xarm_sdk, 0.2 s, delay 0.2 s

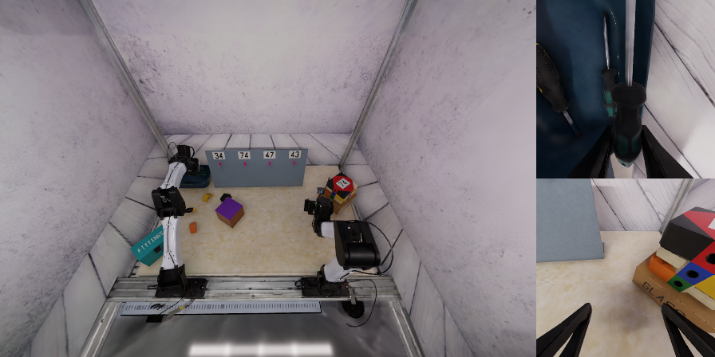R 392 -332 92, 87 -15 -46, -14 -99 7, 87. L 641 380 97, 60 1 -80, 80 0 60, 32. Camera -142 -67 893, 66 0 -75, 0 -100 0
right.set_servo_cartesian([391.8, -332.0, 91.6, 171.4, -62.1, -0.3])
right.set_gripper_position(850)
left.set_servo_cartesian([641.5, 380.4, 97.1, 143.1, -0.3, 90.5])
left.set_gripper_position(318)

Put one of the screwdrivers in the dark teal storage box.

right.set_servo_cartesian([391.9, -332.0, 91.7, 171.4, -62.1, -0.3])
left.set_servo_cartesian([636.4, 379.4, 53.5, 146.4, 0.4, 90.5])
left.set_gripper_position(0)
